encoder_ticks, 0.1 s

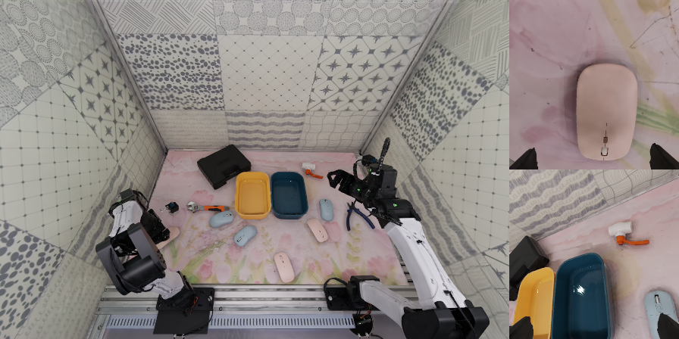R joints 2 62 61 -33 -11 27, 340 -257 273, 81 22 -55, -8 -88 -47, 93. L joints 35 88 58 -57 6 80, 229 442 68, 11 -7 -99, -71 -71 -3, 84. Camera -109 63 883, 63 -1 -78, 0 -100 1
2071,2748,2747,1670,1920,2353,93,2449,3054,2713,1403,2118,2959,84

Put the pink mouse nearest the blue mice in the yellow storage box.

2071,2748,2747,1670,1920,2353,93,2456,3062,2704,1400,2133,2970,84
